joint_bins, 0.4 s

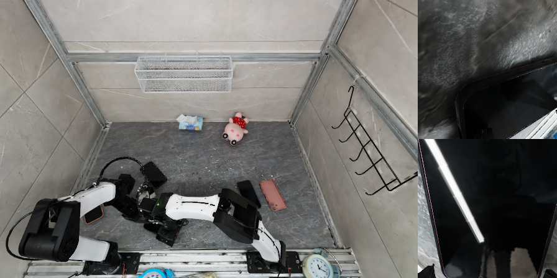R joints 73 122 91 -60 -3 6, 109 79 25, -5 0 -100, 92 -40 -5, 80. L joints -7 83 36 -53 31 18, 152 200 23, -22 -49 -84, -32 -78 54, 3. Camera -117 -57 888, 64 -1 -77, -1 -100 0

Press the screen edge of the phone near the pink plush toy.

127 128 130 127 129 127 223 134 133 131 127 126 136 33
